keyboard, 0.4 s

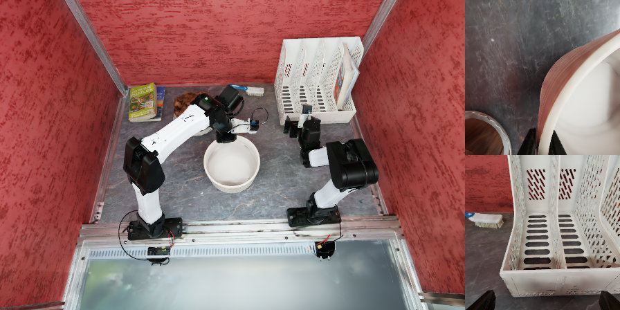R 276 843 615, 1 30 96, 100 -3 0, 89. L -8 773 481, 28 95 17, 1 17 -99, 9. Camera 957, -1 89 46, 100 1 0

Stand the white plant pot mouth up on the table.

L> a2 f13 w13 k4 q1 x9
